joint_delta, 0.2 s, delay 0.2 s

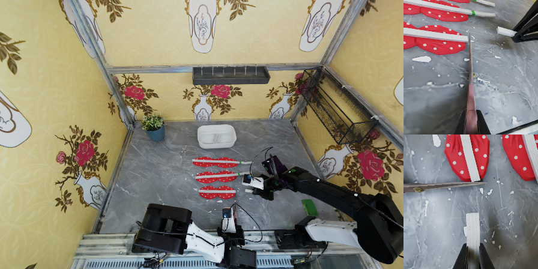R joints 27 72 36 -37 -19 -45, 191 -146 64, 11 42 -90, 97 -26 0, 11. L joints -102 102 46 -18 -56 -94, 68 -29 52, 78 -33 -54, -16 -93 34, 9. Camera -124 100 851, 66 0 -75, -2 -100 -2

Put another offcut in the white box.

R476639691588498750489 L485418657242503472491
